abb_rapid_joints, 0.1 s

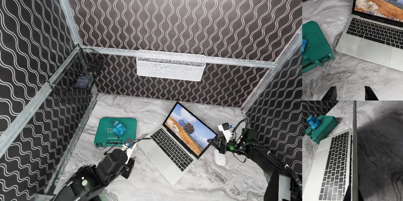R joints -11 95 55 -21 -62 -26, 367 -228 132, 40 82 -41, 67 -56 -48, 3. L joints -44 40 44 -46 -14 -12, 199 173 203, 69 -32 -65, -42 -91 -1, 37. Camera -60 76 876, 67 5 -74, 11 -99 3
T_ROB_R: MoveAbsJ [-10.9,94.7,55.2,-21.0,-62.0,-26.2], vmax, fine, tool0;
T_ROB_R: g_MoveTo 3.5;
T_ROB_L: MoveAbsJ [-43.7,39.7,43.8,-45.8,-13.8,-11.8], vmax, fine, tool0;
T_ROB_L: g_MoveTo 37.0;

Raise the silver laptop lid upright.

T_ROB_R: MoveAbsJ [-8.8,99.5,65.9,-26.5,-64.9,-45.1], vmax, fine, tool0;
T_ROB_R: g_MoveTo 0.0;
T_ROB_L: g_MoveTo 36.2;
